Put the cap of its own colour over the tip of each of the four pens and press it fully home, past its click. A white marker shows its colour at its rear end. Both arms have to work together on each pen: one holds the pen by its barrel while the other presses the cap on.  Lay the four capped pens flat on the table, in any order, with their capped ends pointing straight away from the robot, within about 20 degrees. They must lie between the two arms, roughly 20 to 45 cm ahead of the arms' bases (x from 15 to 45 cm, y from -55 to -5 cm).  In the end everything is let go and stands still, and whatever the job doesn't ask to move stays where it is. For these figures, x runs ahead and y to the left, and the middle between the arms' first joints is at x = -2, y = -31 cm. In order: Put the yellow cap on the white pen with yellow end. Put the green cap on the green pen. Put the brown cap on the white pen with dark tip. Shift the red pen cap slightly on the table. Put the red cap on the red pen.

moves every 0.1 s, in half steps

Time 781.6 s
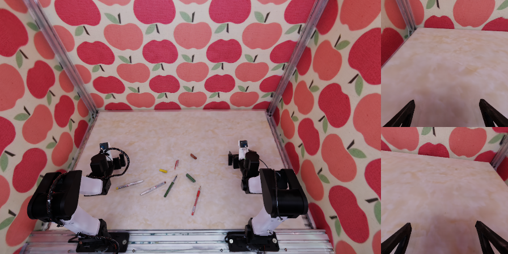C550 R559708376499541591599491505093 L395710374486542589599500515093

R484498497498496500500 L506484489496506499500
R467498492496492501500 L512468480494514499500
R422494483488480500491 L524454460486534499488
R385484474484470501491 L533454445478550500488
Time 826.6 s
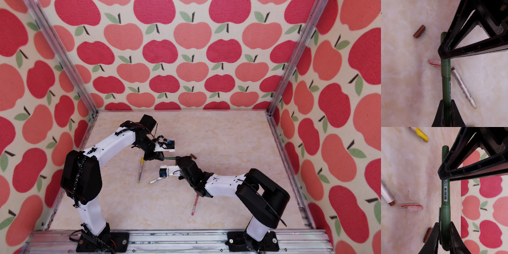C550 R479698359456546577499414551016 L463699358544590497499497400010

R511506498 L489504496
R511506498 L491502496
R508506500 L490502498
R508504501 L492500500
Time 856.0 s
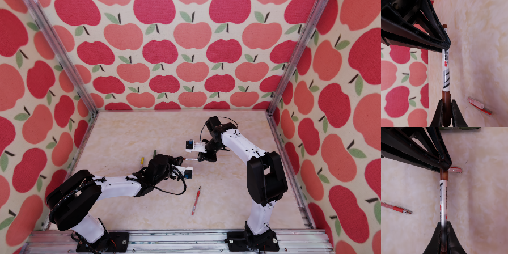C550 R506698358452588498502503600009 L486699359556544570497585448013

R430458503510486534492 L577442460507536475490
R430458503510484534492 L577442460509536475490
R430458503510484534492 L577442460509536475490
R430458503510484534492 L577442460507536475490
R430458503510484534492 L575442459507536475490
R430458503510484534492 L575442459509536475490
R430458503510486534492 L577442460509536475490
R447470502507490526492 L555458468506526481490
R465480501507494518492 L533472478505518487490
R478488500504496511492 L519482483504512491490
R492494500503498507492 L506492491503506494490
R502500500502500500492 L497498495502502498490
R512504500501502496492 L488504500500496500490
R512504500 L485506501
R515506499501504496492 L484508501500496502490
R515506499 L484508501
R515506499 L484506501
R515506499 L484506501
R515506499 L484508501
R515506499 L484508501
R514504501 L485504501
R512500500 L487500502
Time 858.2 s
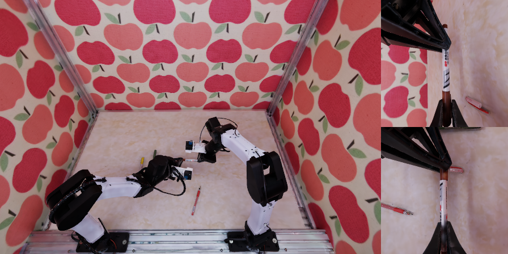C550 R505699357451587497502504600009 L485700358556545569497585448013

R512498500 L491500502
R512498502 L492500500
R512498502 L492500500
R512498502 L492500500
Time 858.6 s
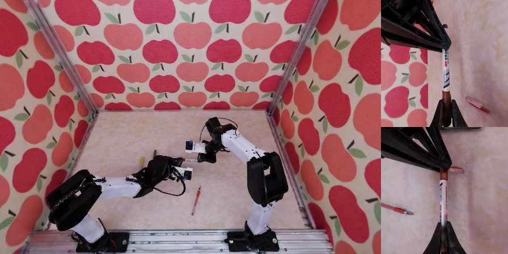C550 R505699357451587498502504600009 L485700358557544569497586448013

R510500502 L494502501
R510502502 L494504501
R510504502 L494506501
R508504501 L494506501
R508502501 L494506501500496502517
R508502501 L494506501500496502517
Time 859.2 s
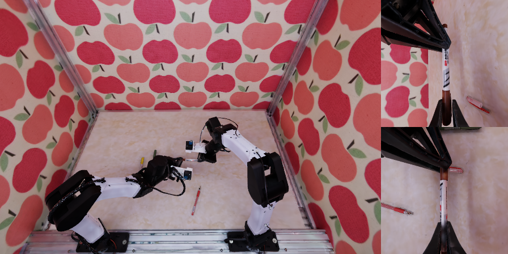C550 R507699357453588499503502600009 L485700358556544570497586448021

R508502501 L496506501500496502514
R491498492
R482496486497492506492 L506496501
R482496486497494506492 L508496501
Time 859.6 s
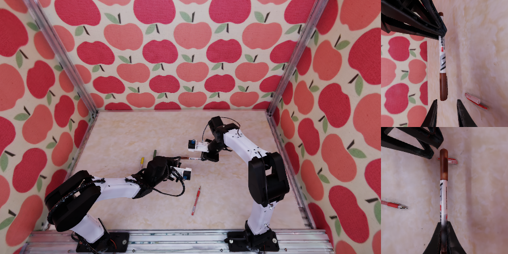C550 R509700359456590502506501600009 L484700358554545571497585448028

R496496487495494505492 L498492491
R515496487495494505493 L489486484
R534502484497522504492 L472488476492490499500
R547510480499548504492 L459496472482476499500
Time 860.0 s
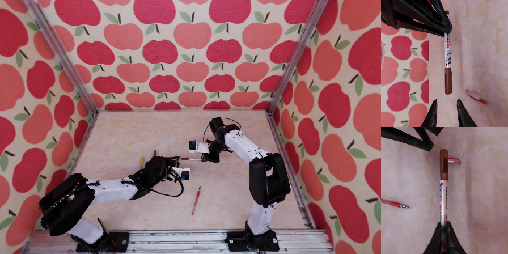C550 R511700356455589501508503600009 L481697357553544572500585448028

R547516478499578504492 L465518489467456500500
R538516493504598503492 L475540501455440500500
R531518510506610501492 L487548514448430496500
R529522518506618499492 L486550520444424493500
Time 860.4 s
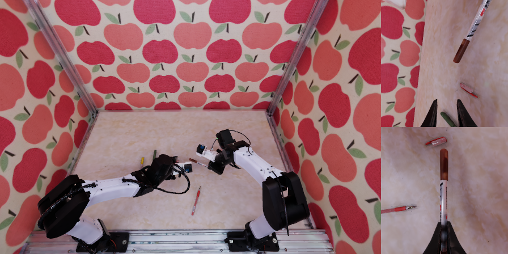C550 R518704349461590518549504587009 L480698358536556575518574435028

R525522517508620500492 L479556516443420489500
R529522518508624500492 L476560510443418487500
R535524517510626502492 L477560504444420483500
R542524516510630500492 L478558500447420480500
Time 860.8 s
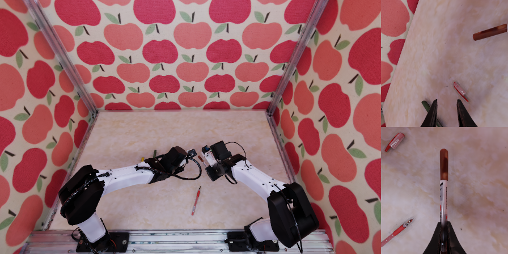C550 R521709347479591535587502549009 L481702362516572568551553432028

R542534512512616500492 L478556498450420474500
R543542510512602500492 L478556498453420471500
R536550513512572500493 L480556500455420467500
R527554517510546500492 L483556505458420463500
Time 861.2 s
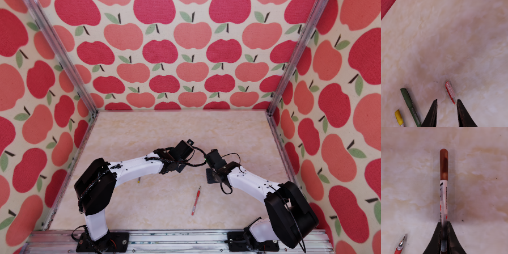C550 R525715345496591541600500509009 L480707364505582556581529450028

R517550519511526498492 L488554508463424460505
R508542520511516498492 L493554507467428459505
R504524521511510498493 L495548505474444466500
R503514519509506498492 L497540504481456474500
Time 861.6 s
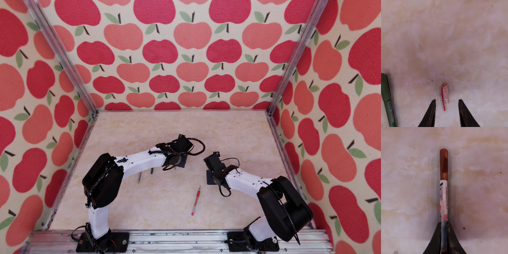C550 R526720346498590543600501502009 L479712366505588547597506478033

R506512513507506497492 L500530500487474485500
R508512510505504495492 L500522498491486494500
R509512508505504495492 L500518500492494499500
R509512508503504494492 L498516502494498501500
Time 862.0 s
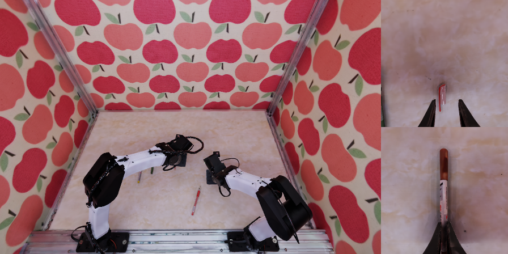C550 R526721347498589545600501502009 L480713366507589545599500486033

R507508505503504494492 L498518502493498503500
R506506503 L496518501495500505500
R504506499 L496516499495500505500
R505504497 L494512497
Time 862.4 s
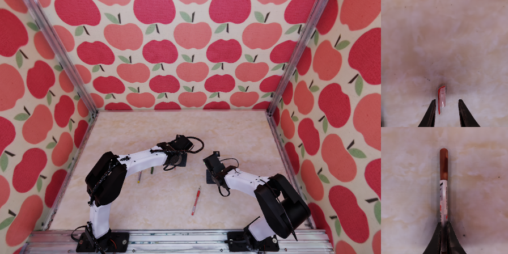C550 R527721348500589546600499500009 L480715366506590544599500487033

R503504496 L496504497
R503504494
R503504494
R503502494
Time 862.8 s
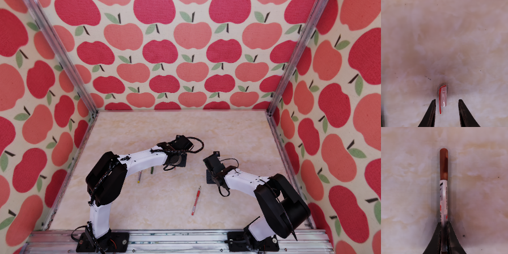C550 R527722348501589547600499500009 L479715366505590543599501487033

R503502494
R501502494
R501502494
R501502496
R501502496
R501502496
R501502496
R501502496
R501502496
R501502496
hold
R500500498498500500517 L497504504
R500500498500500502517 L494510509500498500500
R498500502500500502514 L491528513500494500500
R493498505 L488546518500492500500
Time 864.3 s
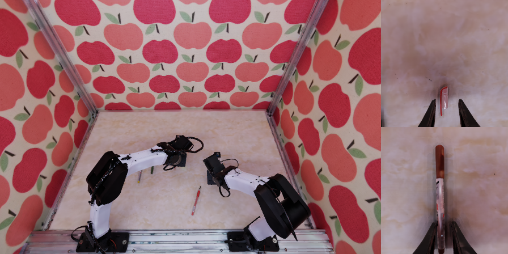C550 R528722347503589545600497499024 L479717367504590543599501488033

R491474504 L491550515502494500500
R491450504 L492546509
R491434504501498504500 L494530501
R489422514507498507500 L496518501
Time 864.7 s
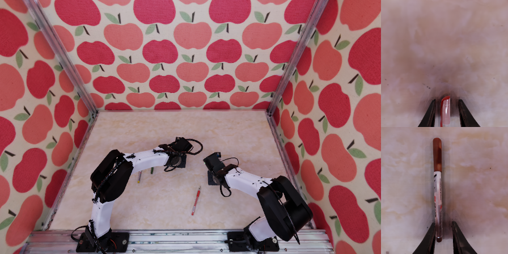C550 R529719345505591541600495500024 L479722368504590543599501488033

R519406518511498508508 L496512501
R552396516513498509508 L494512501
R564410514511498508507 L492512499
R556428515511496506500 L490512498
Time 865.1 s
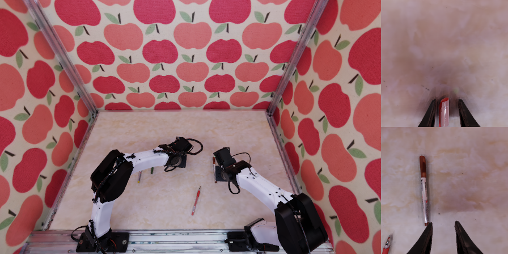C550 R538708344504591542600497496034 L479722369505590544599501489033

R521456516509490504500 L490512498
R501468518509490504500 L492508499
R490468522511490504500 L496504501
R491466527515494507500 L496504499
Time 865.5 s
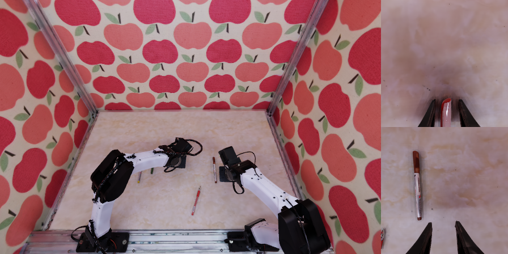C550 R540708342504592539600496499034 L478723369504590544599501489033

R490466531517496507500 L496504497
R490464533517496507500 L496502497
R490466531517498507500 L496504497
R490472529515498505500 L496502497
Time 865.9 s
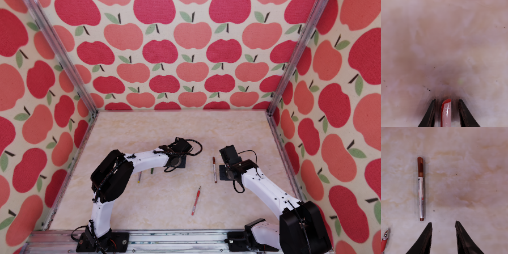C550 R540705344501590543600498501034 L478723369504590544599501490033

R494482519509500504500 L496502497
R496494509 L496502497
L496502497
L496502497
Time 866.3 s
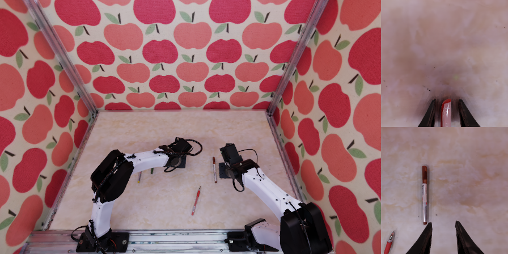C550 R539703346500589546600500501034 L478723369504590544599501490033

L496502497
L498502498
L496502497
L496502497
L496502497
L498502498
L498502498
L498502498
L498502498
L498502498
L496502497
L498502498
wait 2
L498502498498500500468
L498502498498500500468
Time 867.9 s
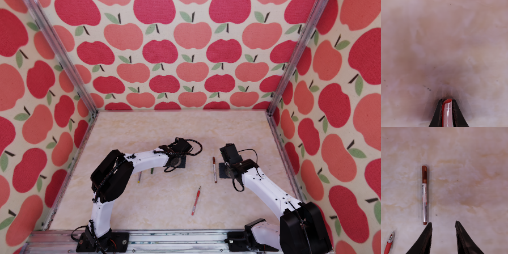C550 R539704346500589545600500500034 L478723369503590544599501490014

L498502498498500500486
L500502498498500500488
L500502498500500500488
L500502500500500500488
L500462500
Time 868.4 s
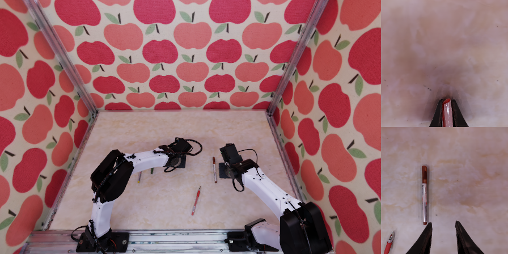C550 R539704346500589545600500500034 L478723369503590544599501490014

L500422498
L504394501
L515372509505502493490
L537368507511526486490
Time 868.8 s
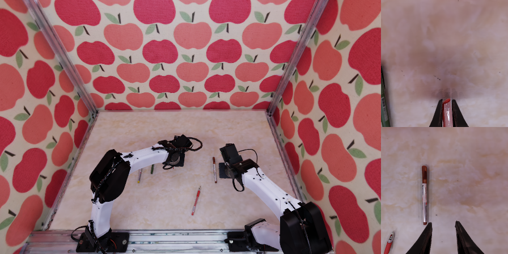C550 R539704346500589545600500500034 L475717367498592538599507489014

L553378498511550484490
L572412485511580484490
L589436480511602484490
L600472478511604484490
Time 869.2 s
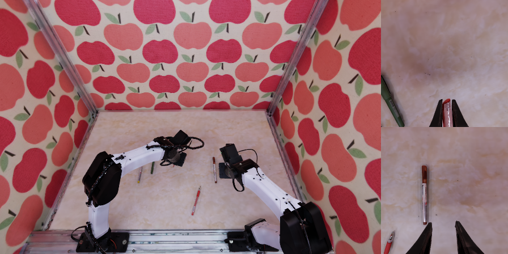C550 R539704346500589545600500500034 L480711363511594533591504458014

L602498479512598482490
L587520490514570480490
L571540503516546481490
L559550509516526483490
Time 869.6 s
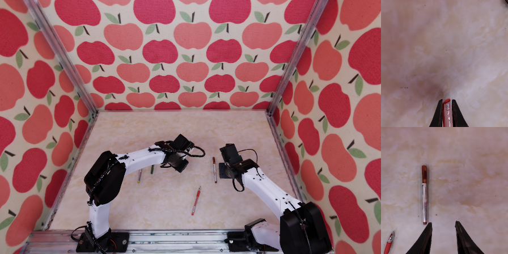C550 R539704346500589545600500500034 L484719359521594525575501434014

L554544514516518483490
L557510521518512479490
L500500500500500500490
L500500500500500500490
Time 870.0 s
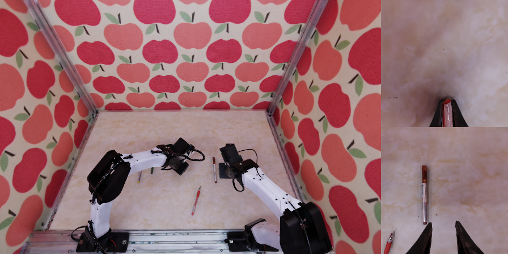C550 R539704346500589545600500500034 L485723360523594526574501432013

L492500499
hold
L501500496498500502517
L501500496498500502517
L501500496500502500514
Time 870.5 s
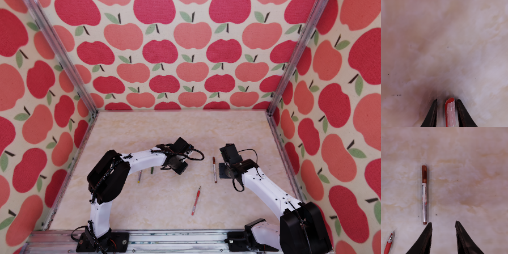C550 R539704346500589545600500500034 L484723360521594526574502433029

L507500493
L509500494
L507500493
R489492504500490500500 L505500495
R477486506500480500500 L503500496
R450470515500454500500 L503458496
R427458521500432502500 L503416496
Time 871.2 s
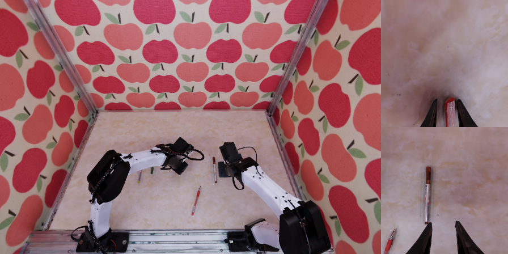C550 R536702348497589545600499510034 L483723359519595524574502433029

R410452522500412502500 L501386496
R406456515500400502500 L506362503507500493500
R409462507498394502500 L490360478514494488500
R410466501498390502500 L471372448517490485500
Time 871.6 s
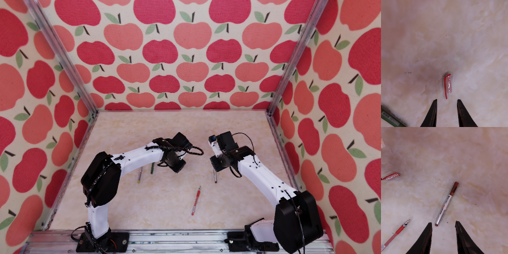C550 R525695353479589539587499550034 L479712354517597520574501433029

R408476501498388502500 L448402409517480485500
R411484499498388502500 L439426391519472485500
R413500496495388503500 L480450390521462486500
R414512492495386503500 L524464397523456484500
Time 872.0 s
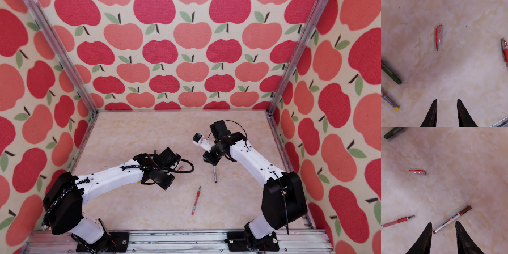C550 R513693357464590523552499586034 L470705331515596523579502439029

R419526487497386506500 L590484425526452481500
R422534481497386506500 L625504451524446480500
R428540480497388507500 L645518477525444478500
R428542480495388507500 L659524488525446474500
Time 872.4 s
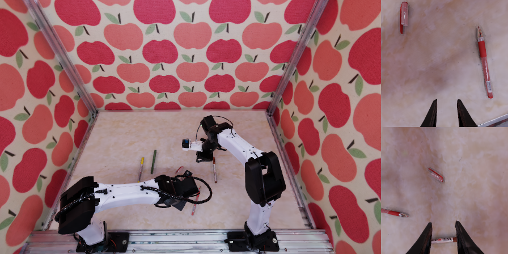C550 R503699360459591501503500600034 L485713316507595529587509452029

R430546481495388507500 L636512500526456470500
R431550479493388507500 L610502509524466470500
R432552475491392506500 L574482520519474473500
R434554473489396506500 L556468527517482475500
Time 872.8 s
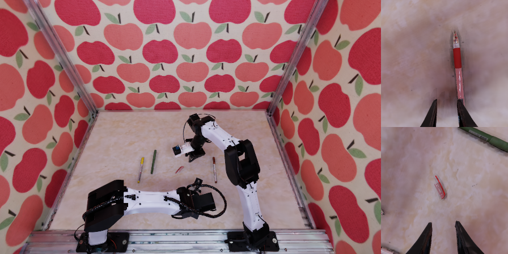C550 R491708364464591482452498588034 L496720312505594535593508463029

R447546468487416506500 L546460527515486476500
R462538462485434503500 L542460526514490478500
R486518457484458501500 L540462526514492480500
R499504461485476501500 L540462524514494480500
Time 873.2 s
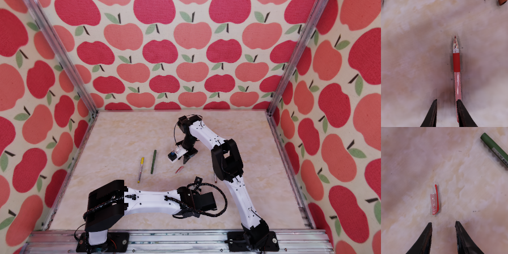C550 R484714364470591471428498570034 L497718314507592537594506467029

R507500465485488501500 L535468521511496484500
R504500468485492501500 L522478514508498489500
R504500470486494499500 L511486508505498493500
R503500472486496499500 L504492503
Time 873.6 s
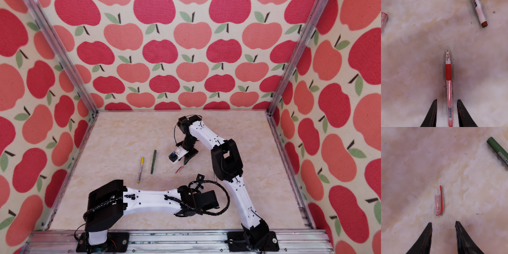C550 R485714363471591469426499567034 L501716316512590542595502469029

R501500476487498502500 L500494500
R497502483491498502500 L498496498
R496502489494500501500 L498496498
R497504493 L496496497
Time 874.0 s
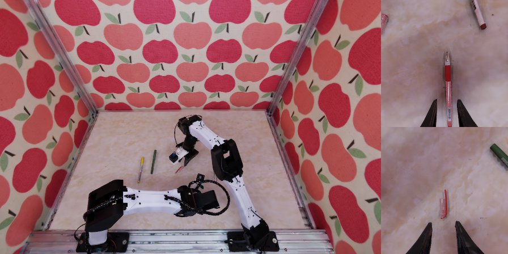C550 R485714360471589465425502566034 L501716316512590542595502469029

R499504496 L496496499
R498504500 L496498497
L496502497
L496506497
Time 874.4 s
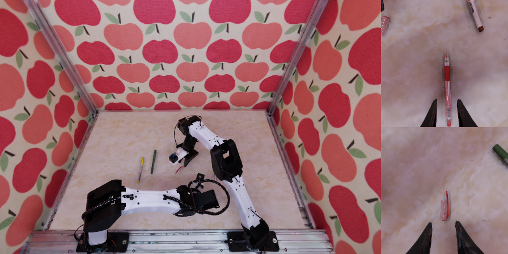C550 R485714360471589464425503566034 L502714316513590542595501469029

L494506499
L496506499
L496504497
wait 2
R496504499502498500500 L501508496
R491510496502496500500 L501514494
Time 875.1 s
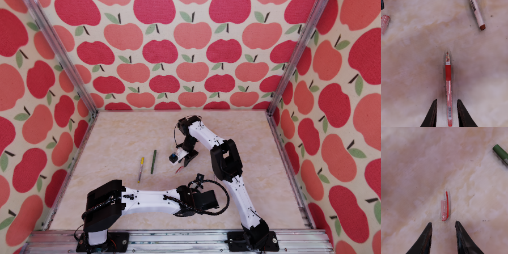C550 R485714360471589464425503566034 L501715316512590542595502469029

R487528491502492500500 L502532490498498502500
R484544489502490500500 L505548487
R492552490500492500500 L507554487
R499554494 L506558491
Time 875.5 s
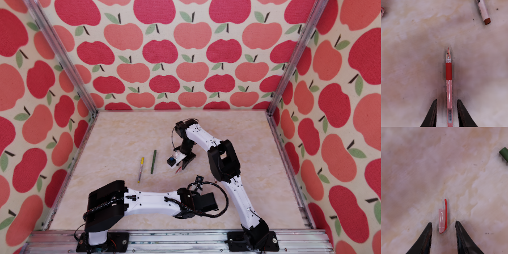C550 R482719358473589463423503564034 L501719315512590542595501470029

R502536500 L507544495
R503520505 L507530497
R503510505 L507520497
R504508503 L505520497
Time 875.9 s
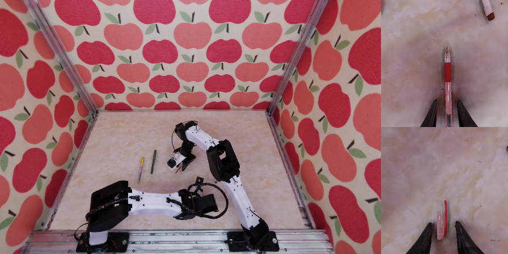C550 R482722358472589463423502563034 L501721315513590542595501470029

R504508501 L503520494
R506508501 L501520494
R506508499 L501518496
R506506499 L501512496
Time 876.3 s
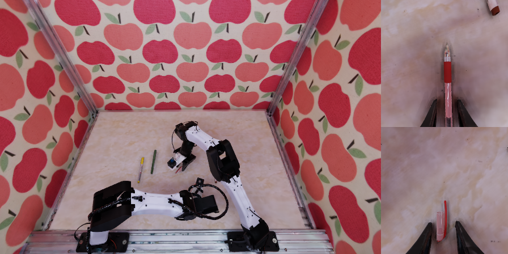C550 R482722358472589463422501563034 L501723315512590542595502470029

R504504499 L502506498
R504504499 L500502498
R504504499
R504504499
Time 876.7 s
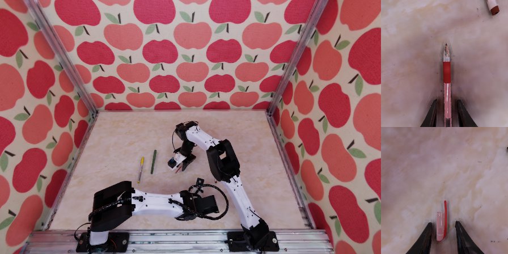C550 R482722358471588463422501563034 L502723315512590542595501470029

R504504499
R506504499
R506504499503500496466 L500502500500500502472
R504504499503500496466 L500502498500500502472
R508504500501500494486 L498502500500500502489
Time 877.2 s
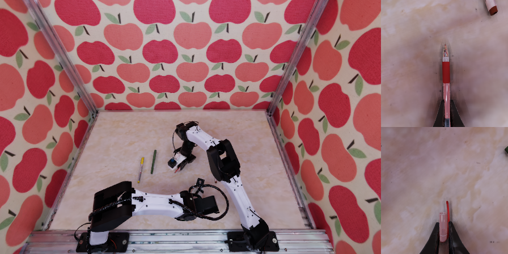C550 R481722358470588462422500563014 L502723315512590542595501470008

R508500501503498494488 L496502499500498502494
R508502501503498493488 L496502499500498502494
R508502500503498494488 L496502499500498502494
R508462500503498494490 L496474499
R506424499503498494490 L496448499
